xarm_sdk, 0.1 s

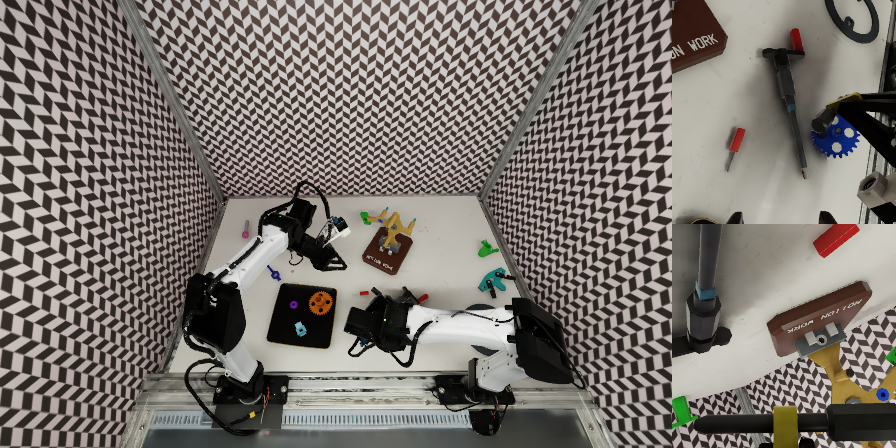R 208 -79 121, 76 -18 -63, 49 78 38, 10. L 289 56 191, -9 -76 -65, -82 -32 48, 33. Camera -120 56 881, 63 1 -78, 0 -100 -2
right.set_servo_cartesian([207.6, -79.3, 121.0, 149.1, 42.9, 125.7])
right.set_gripper_position(92)
left.set_servo_cartesian([288.9, 55.6, 190.9, 143.4, -36.1, -45.0])
left.set_gripper_position(308)

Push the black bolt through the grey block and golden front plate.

right.set_servo_cartesian([199.6, -94.6, 131.0, 158.4, 50.3, 138.9])
right.set_gripper_position(0)
left.set_servo_cartesian([275.6, 23.2, 177.7, 136.2, -41.1, -49.3])
left.set_gripper_position(303)
